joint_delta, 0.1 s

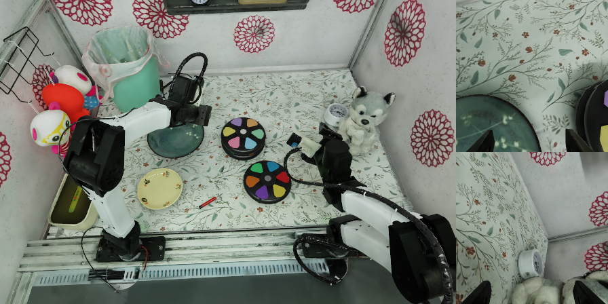R joints 12 55 9 28 12 -61, 311 -271 140, 97 0 -25, 23 -42 88, 71. L joints -26 103 71 -17 -3 -5, 433 106 120, 62 -24 -75, -35 -94 1, 64. Camera -198 -1 832, 55 1 -84, -1 -100 -2

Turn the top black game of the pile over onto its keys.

R536454493451485455499 L459552600397503495499
